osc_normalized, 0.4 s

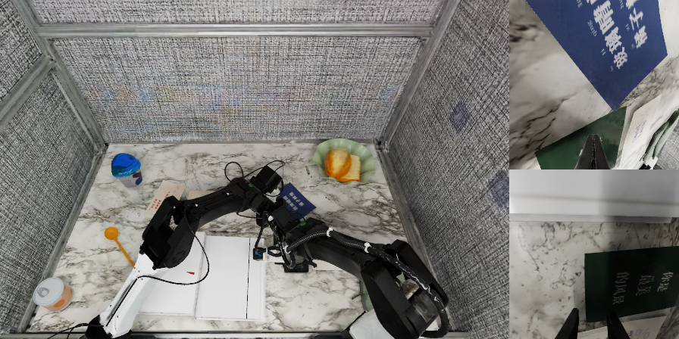R 232 -162 36, 20 -1 -98, 98 -1 20, 26. L 365 -149 21, -2 -59 -81, 1 -81 59, 0. Camera -124 -53 888, 64 0 -77, 0 -100 0

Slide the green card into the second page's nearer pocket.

[0.002, -0.001, -0.067, 0.000, 0.000, 0.000, 0.42, 0.003, -0.002, -0.061, 0.000, 0.000, 0.000, 1.00]
